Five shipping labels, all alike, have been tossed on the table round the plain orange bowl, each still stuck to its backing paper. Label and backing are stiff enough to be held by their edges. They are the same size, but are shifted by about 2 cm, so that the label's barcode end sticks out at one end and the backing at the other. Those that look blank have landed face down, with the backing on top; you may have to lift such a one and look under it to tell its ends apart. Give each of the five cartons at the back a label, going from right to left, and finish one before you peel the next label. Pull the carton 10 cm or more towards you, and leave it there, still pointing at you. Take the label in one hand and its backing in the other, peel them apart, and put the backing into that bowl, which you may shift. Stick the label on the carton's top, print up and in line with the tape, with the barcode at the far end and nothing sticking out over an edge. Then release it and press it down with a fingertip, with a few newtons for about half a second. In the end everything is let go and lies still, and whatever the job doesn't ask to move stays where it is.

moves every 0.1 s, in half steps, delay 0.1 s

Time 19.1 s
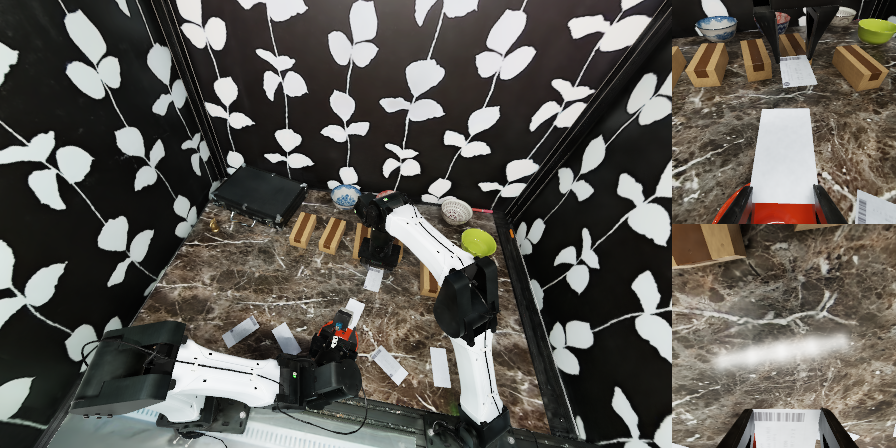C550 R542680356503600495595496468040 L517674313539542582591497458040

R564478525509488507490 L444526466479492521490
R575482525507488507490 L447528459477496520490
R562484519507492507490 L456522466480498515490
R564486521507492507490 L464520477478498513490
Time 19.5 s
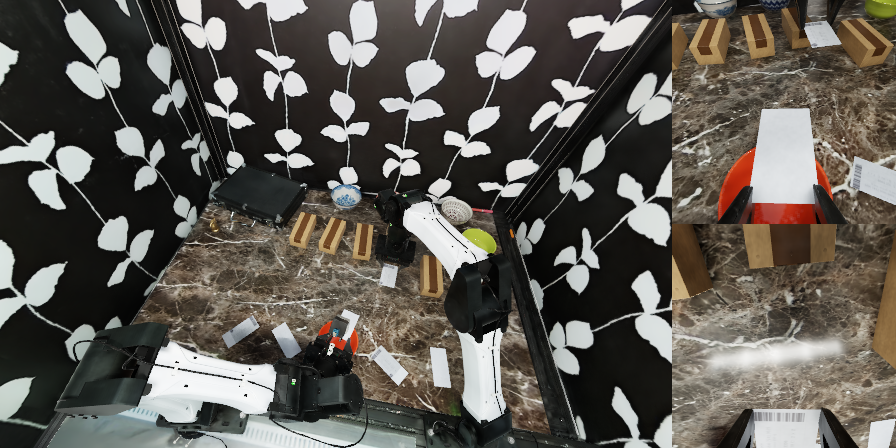C550 R554681360502600495596496471040 L512676308535552578591500459040

R566488520507490507490 L470522486476498514490
R574488523509488507490 L476522489474500514490
R560486519509490505490 L476520491478500513490
R562490521509492505490 L475516496483498511490
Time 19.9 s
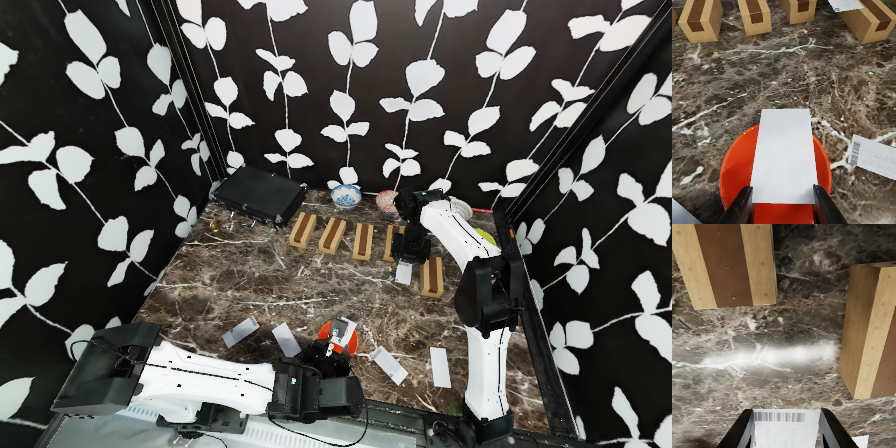C550 R565683363501600494596497474040 L511678306533561572591500458040

R562494523509490505490 L477512495491498507490
R572500523507490505490 L479508497495496505490
R561502517507490503490 L482504499497496505490
R555510516505492503490 L482504501497496505490
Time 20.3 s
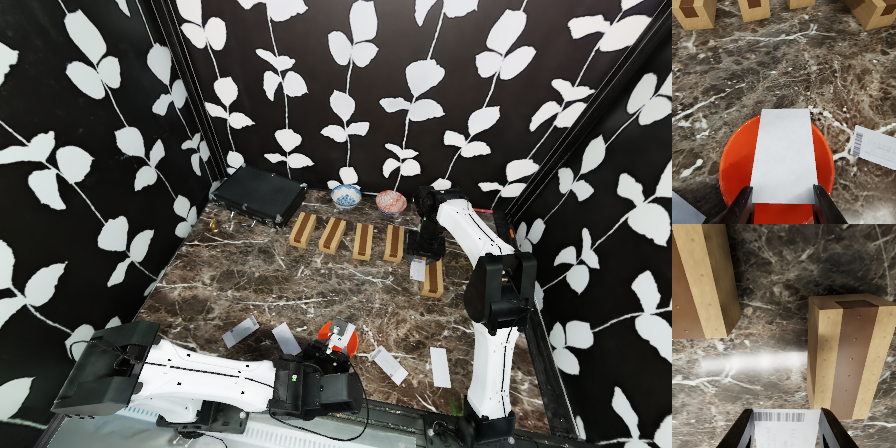C550 R576683367501600497597499476040 L510680305532564569591500458040

R543518514503490504490 L484502500
R536522513503490504490 L490498501
R530526510501492504490 L494498501
R528528508498494502490
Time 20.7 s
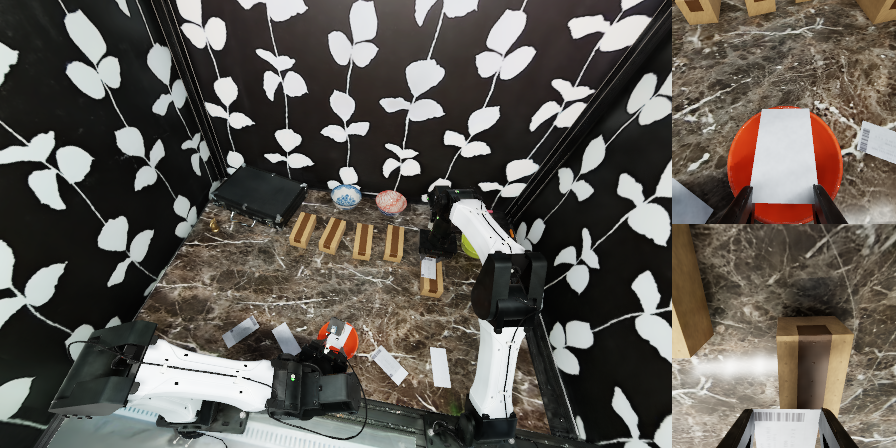C550 R583685369500600499598499480040 L509680305530566569591501459040

R525524506
R515518504
R511516504
R509518503501496504490
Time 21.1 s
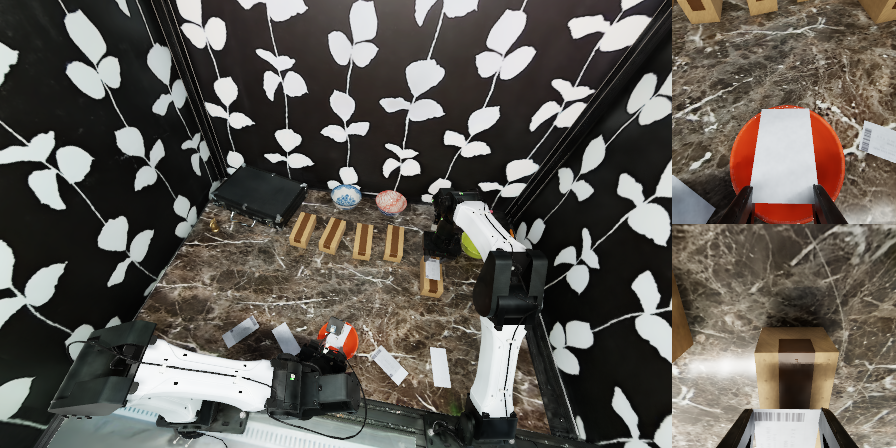C550 R585687369500600498598499482040 L508680305530566569591501459040

R510522502
R510526500498496502490
R508524501
R504518501
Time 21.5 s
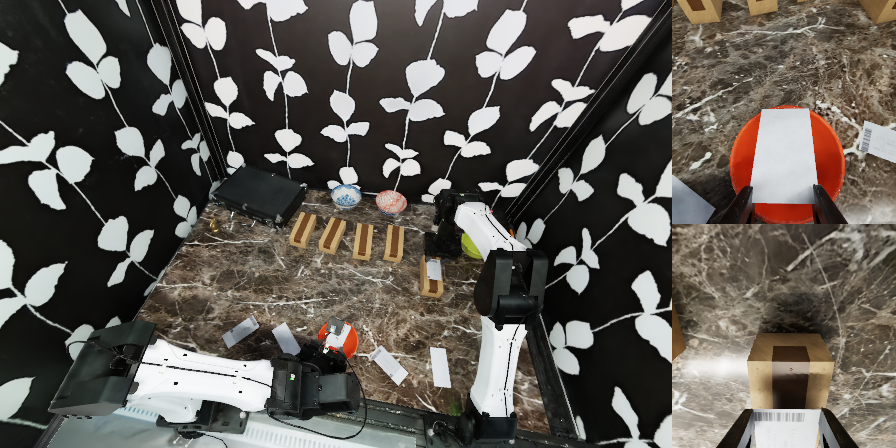C550 R587689370500600499599499484040 L508680305530566569591501459040

R504514499
R504512497
R504510497
R504510497
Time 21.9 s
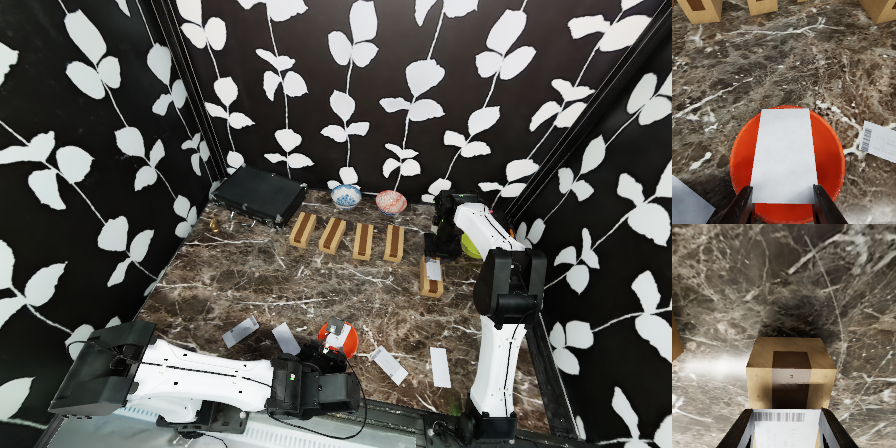C550 R587690370500600499599499485040 L508680305530566569591501459040

R504508497
R502508498
R500506498
R498504498
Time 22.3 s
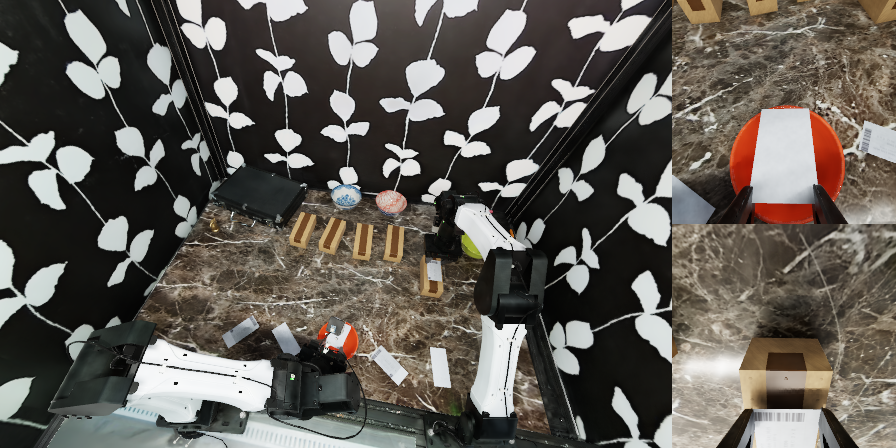C550 R588691370500600498599499484040 L509680305530566569591501459040

hold
hold
hold
hold
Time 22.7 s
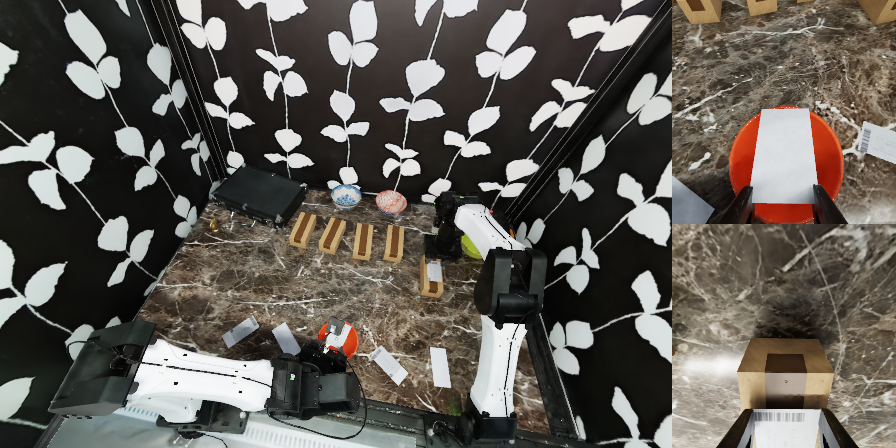C550 R587691370500600498599500484040 L509680305530566569591501459040

R498508500 L500516502
R498518500 L502530502
R498518500 L500548502
R498514502 L496564501
R498510500500498500514 L496552501
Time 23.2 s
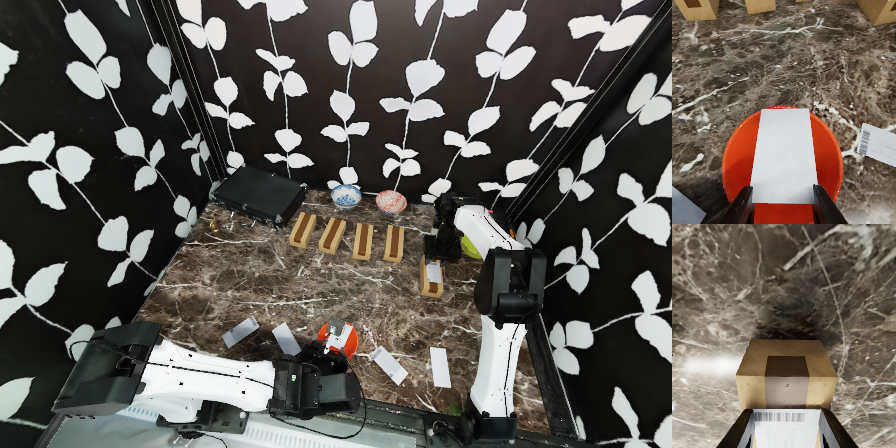C550 R587692369500600498599500484040 L509684305531565569592500460040

R498508500500498500512 L498532500
R498480502506500501509 L502514500
R497452507512500500500 L498512498
R485452492514500500515 L494514499501502504514
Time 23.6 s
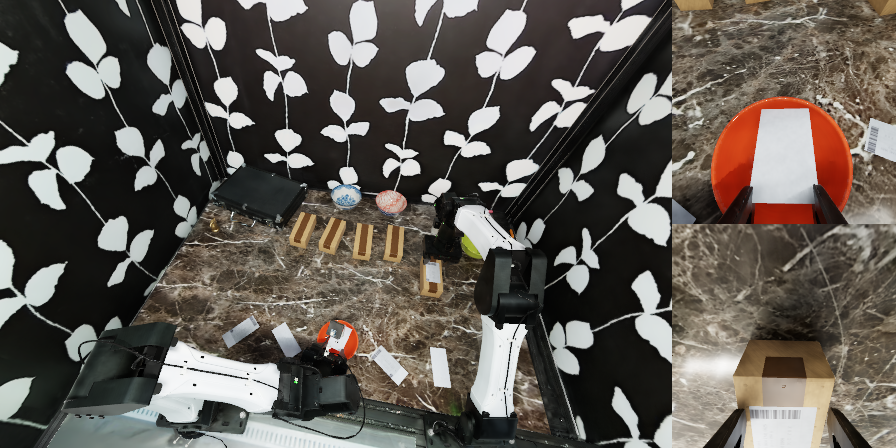C550 R588692370500600498599500484051 L510686306531565569592498460040

R473450480514500500515 L494514499501502506512
R468458473512500500528 L494512499501502506508
R465466481512500500521 L496506499
R472478492510502500511 L496490499
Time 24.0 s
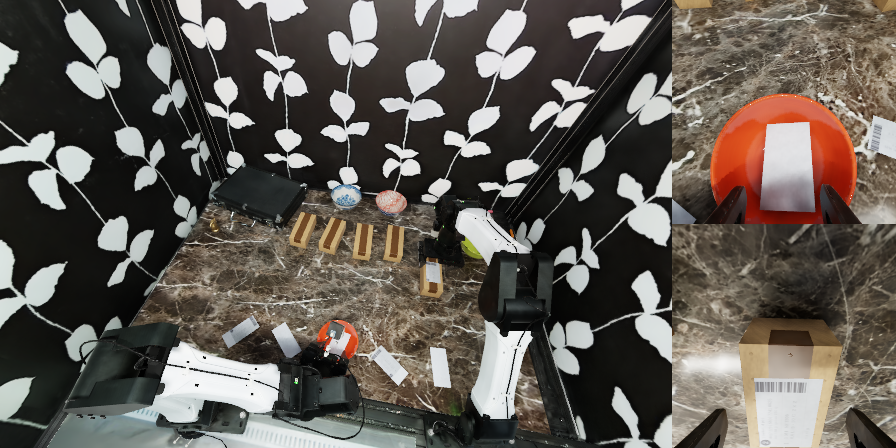C550 R585690365500600499599500486086 L509687306531565569591500459051

R484482500508504501500 L498480500
R493480507508504501500 L498472500
R495478509508504501500 L502464500
R495480507506504501500 L504458499
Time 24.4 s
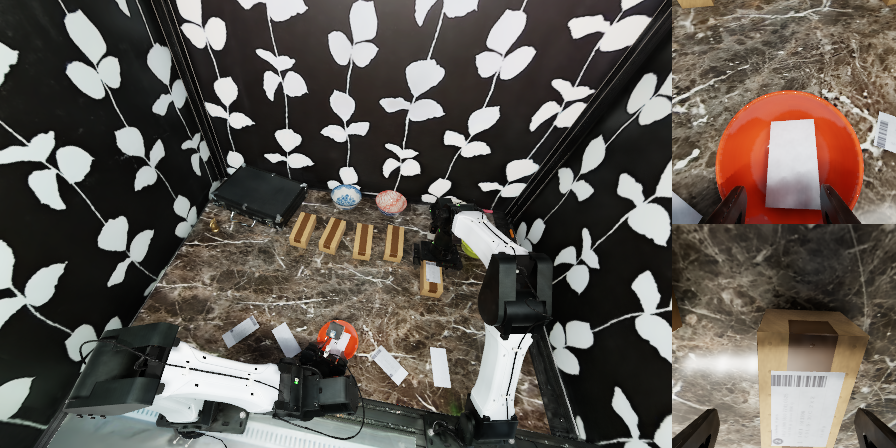C550 R583691364499600499599500486086 L508687306529566569591502459051

R495482505506504499500 L506458499
R497482505506504499500 L504460499
R497486505 L504462499
R497486505 L504466499
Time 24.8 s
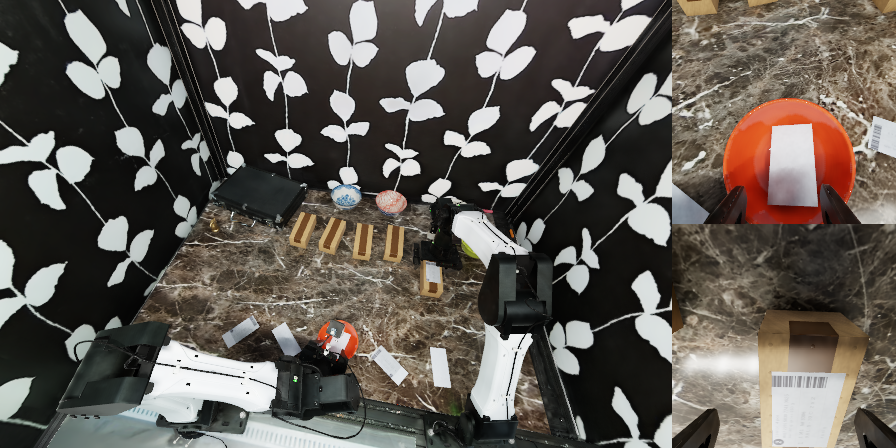C550 R583691364499600499599501486086 L508684306529566569591502459051

R496486503 L504470499
R496484503 L504474499
R496484503 L506476499
R496482503 L508476499
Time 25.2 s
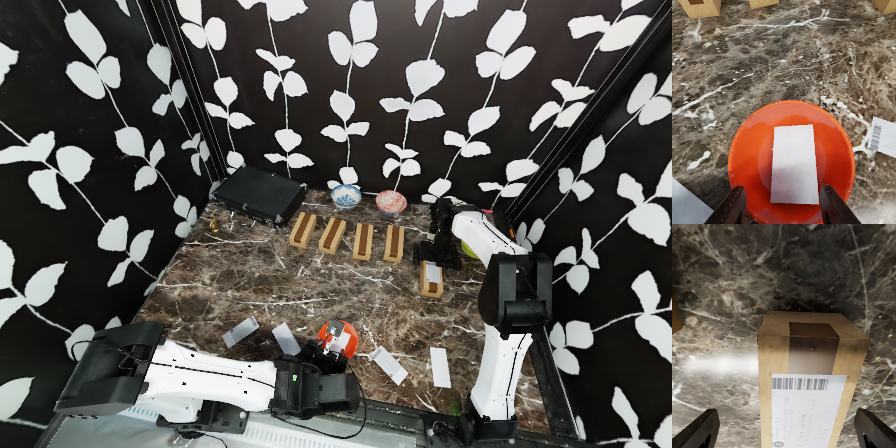C550 R583692364499600499599501486086 L508683306529566569591503459051

R496482503 L508476499
R496482503 L506478499
R496484503 L502488500
R498484502
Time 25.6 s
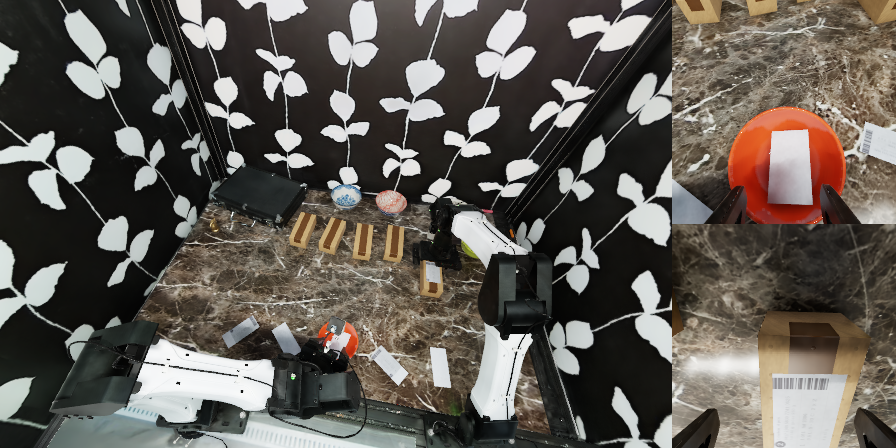C550 R583691364499600500599501484086 L509680306530565569591501459051

R500486502
R500492502
hold
hold
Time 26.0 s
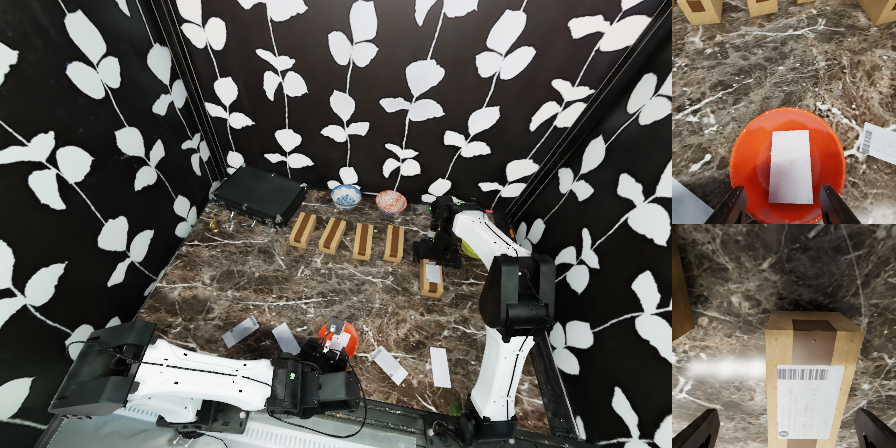C550 R582689365499600502599501484086 L509680306530565569591501459051

hold
R500502500498500500460
R500502500498500500460
R500502500498500500464
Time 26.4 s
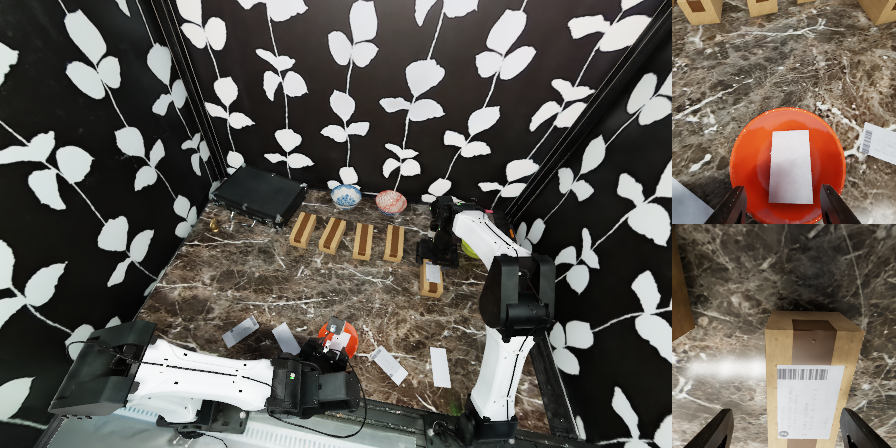C550 R582689365499600502599501484047 L509680306530565569591501459051

R500502500498500500484
R500502500498500500492
hold
hold
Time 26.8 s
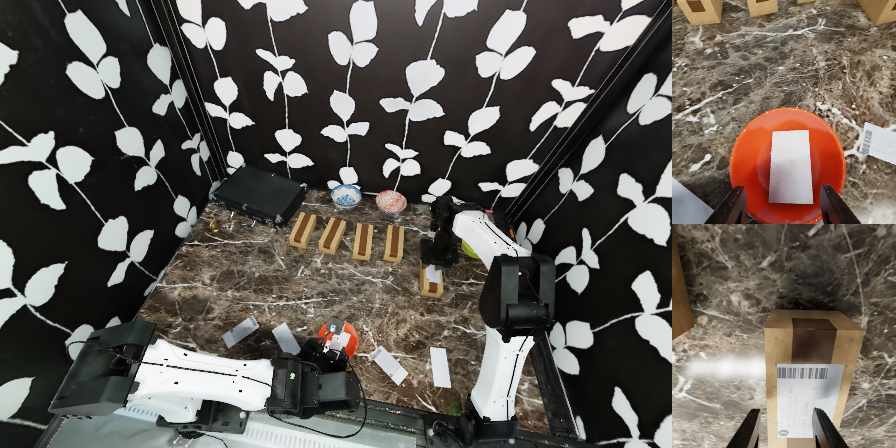C550 R582689364499600502599501484032 L509680306530565569591501459051

hold
R500522502 L496494503494494499519
R502540500 L490488503490488500519
R502550500 L465488509479478497510
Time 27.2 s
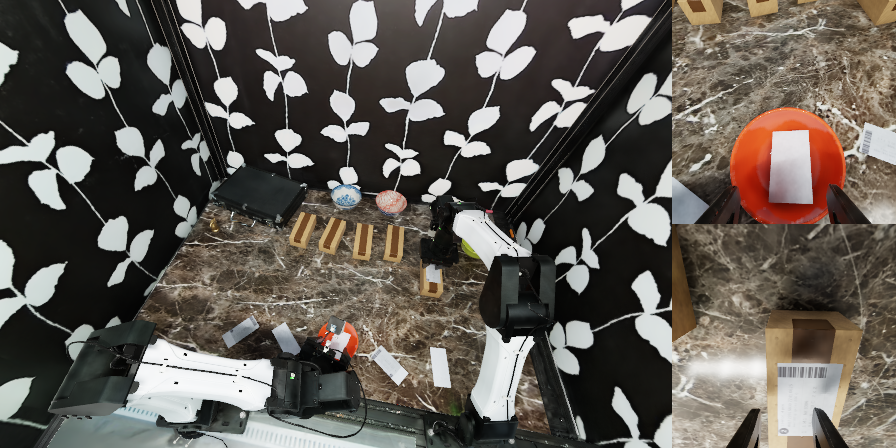C550 R582689365499600502599501484032 L509679306530566569592500461069

R501560496 L438496516469468499500
R502550498 L414510519464464499500
R502538500 L407516516459462498500
R502538498 L411528512457464498500
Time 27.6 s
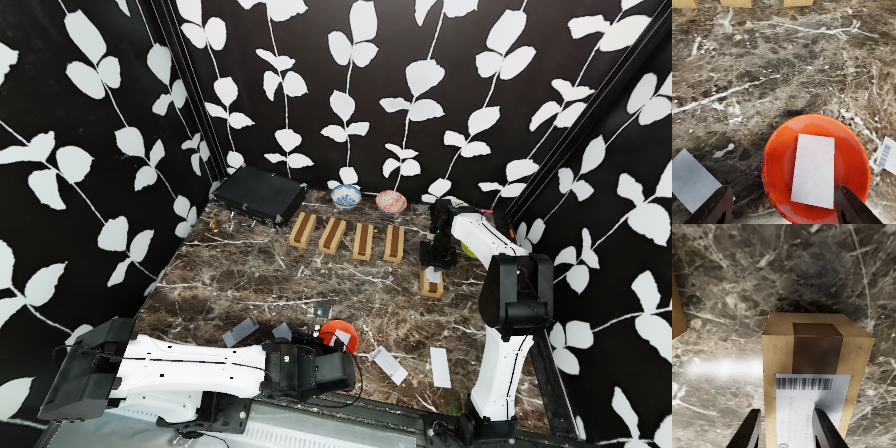C550 R582692364499600502599501484032 L499677311520574564597493479069

R502540498 L410538508456464501500
R502538498 L415550501456466501500
R502538498 L419558496454466503500
R502508502502500500500 L432556490458470500500
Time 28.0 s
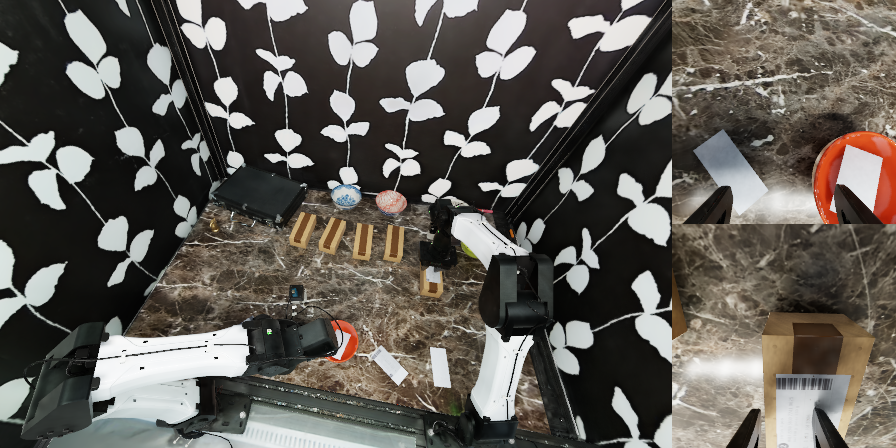C550 R582692364499600502599501484032 L489680315510583555599488499069

R501478504506500501500 L445550486460472500500
R501458506510500500500 L457546482465478499500
R501430508518500501500 L463546481464476499500
R502402512526500500500 L463552481462472500500
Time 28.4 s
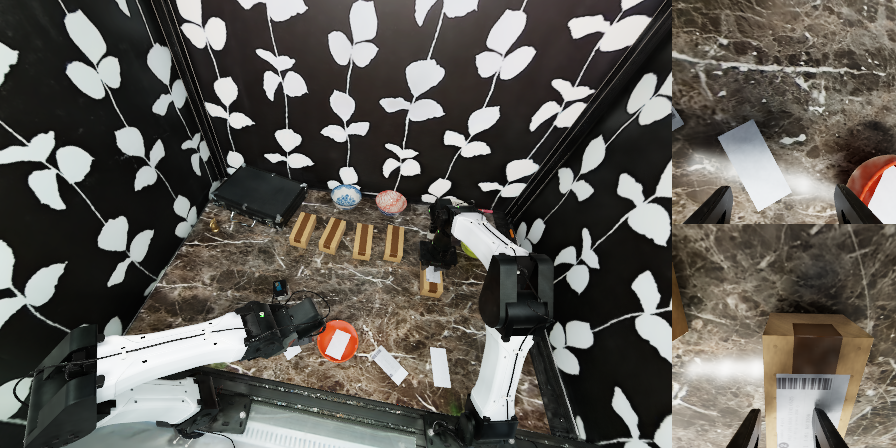C550 R582691365499600502599501484032 L482685317505590543598487516069

R501408510526500500500 L471546480466478501500
R482422529522500499540 L476544477464476499500
R462446544514502498540 L480542477461472498500
R465470536508502499525 L483534480468478501500
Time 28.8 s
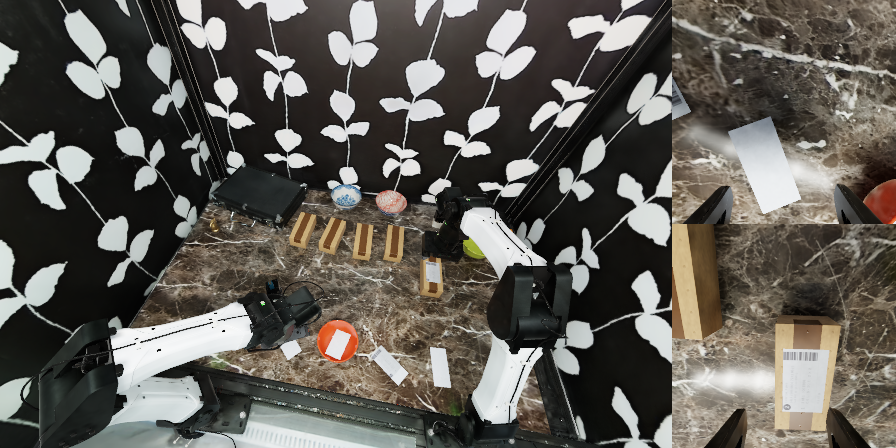C550 R580676369499599516599504484071 L477691317501596528594490533069

R457502539502504498500 L491524479471478498500
R459526539497506494500 L499514480473480496500
R450530556499508494500 L497516482469476497500
R462524542501506496500 L495514483474480500500
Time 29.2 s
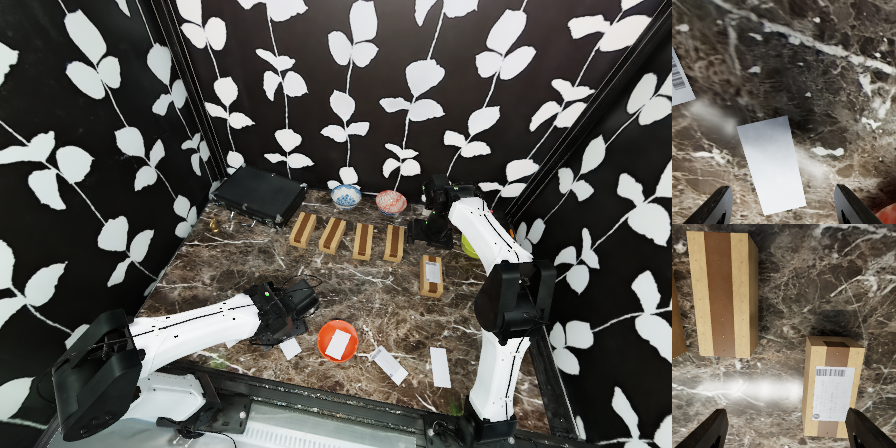C550 R572675377499598518599504484075 L477693317500598518590492544069

R463524538501506496500 L495514479474480500500
R471524537503508495500 L494510477474482500500
R469528547505506493500 L493508479474480500500
R472532541503506493500 L493508479476482500500
